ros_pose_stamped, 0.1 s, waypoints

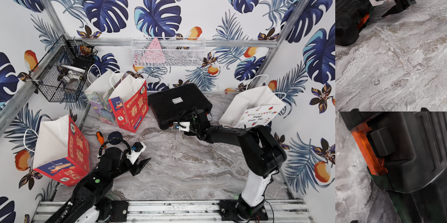R 434 -78 60, 66 38 -65, 72 -8 68, 56. L 211 137 123, 58 -67 -46, -76 -65 -1, 56. Camera -73 44 808, 63 -2 -78, -1 -100 2
right_pose: {position: {x: 0.4336, y: -0.0779, z: 0.0596}, orientation: {x: 0.618, y: 0.666, z: 0.399, w: 0.123}}
right_gripper: {position: 0.0563}
left_pose: {position: {x: 0.2110, y: 0.1368, z: 0.1225}, orientation: {x: 0.775, y: -0.360, z: 0.472, w: 0.216}}
left_gripper: {position: 0.0563}

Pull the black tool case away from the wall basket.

right_pose: {position: {x: 0.4407, y: -0.0931, z: 0.0778}, orientation: {x: 0.514, y: 0.778, z: 0.309, w: 0.188}}
right_gripper: {position: 0.0566}
left_pose: {position: {x: 0.2114, y: 0.1370, z: 0.1224}, orientation: {x: 0.774, y: -0.360, z: 0.475, w: 0.215}}
left_gripper: {position: 0.0571}
